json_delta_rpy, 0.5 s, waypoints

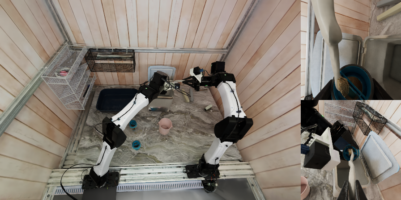R 434 -218 358, 38 87 -32, 91 -30 28, 9. L 481 -103 304, 78 -43 -45, -53 -7 -85, 56. Camera -92 52 865, 61 -8 -79, -9 -100 3

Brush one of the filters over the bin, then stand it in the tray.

{"right": {"position": {"x": 1.7, "y": -1.9, "z": -2.5}, "rotation": {"roll": 0.5, "pitch": 3.2, "yaw": -2.1}, "grip": 0.00}, "left": {"position": {"x": 16.6, "y": 30.5, "z": -14.2}, "rotation": {"roll": 2.1, "pitch": 3.3, "yaw": 0.0}, "grip": 0.17}}
